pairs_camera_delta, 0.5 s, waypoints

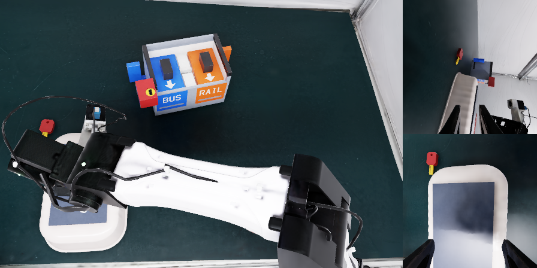R -205 72 612, -33 5 94, 94 8 33, 80. L -427 95 622, 45 -65 61, 19 -60 -78, 21. Camera 714, 9 -43 -90

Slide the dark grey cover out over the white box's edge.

R: position x=-5 y=+12 z=+22 rotation rx=-0.2 ry=+0.2 rz=-0.1 grip=+1 | L: position x=+0 y=+0 z=+0 rotation rx=-0.1 ry=+0.1 rz=-0.1 grip=-1
